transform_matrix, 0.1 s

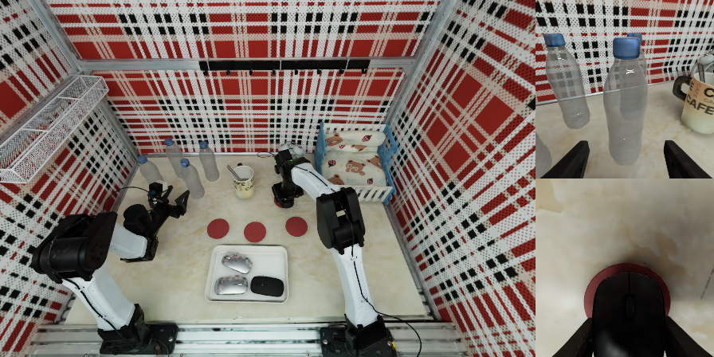R 480 -121 30, 20 7 -98, 34 -94 0, 54. L 436 278 130, 95 -31 -6, -31 -95 0, 65. Camera -49 -60 796, 64 1 -77, 1 -100 0
right matrix: 0.921 0.336 0.199 0.480 0.329 -0.942 0.069 -0.121 0.211 0.002 -0.978 0.030; gripper: 0.054
left matrix: 0.056 -0.314 0.948 0.436 -0.019 -0.949 -0.314 0.278 0.998 0.000 -0.059 0.130; gripper: 0.065

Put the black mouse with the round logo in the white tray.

right matrix: 0.876 0.431 0.215 0.455 0.418 -0.902 0.105 -0.108 0.239 -0.002 -0.971 0.072; gripper: 0.013
